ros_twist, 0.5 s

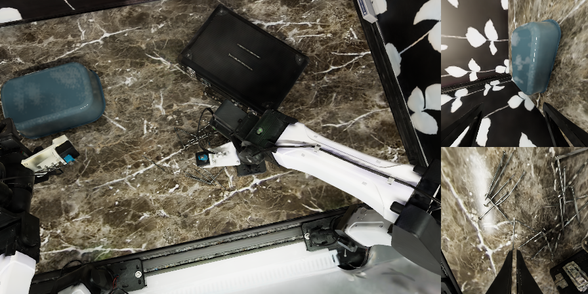R 220 -85 55, 0 13 -99, 100 -4 0, 7. L 341 371 155, 89 10 -45, -44 -4 -90, 92. Camera 126 -9 747, 19 -5 -98, -20 -98 1

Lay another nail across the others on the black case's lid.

right_twist: {linear: {x: -0.007, y: 0.015, z: -0.034}, angular: {x: 0.00, y: -0.01, z: -0.04}}
right_gripper: {position: 0.019}
left_twist: {linear: {x: 0.000, y: 0.000, z: 0.000}, angular: {x: 0.00, y: 0.00, z: 0.00}}
left_gripper: {position: 0.092}
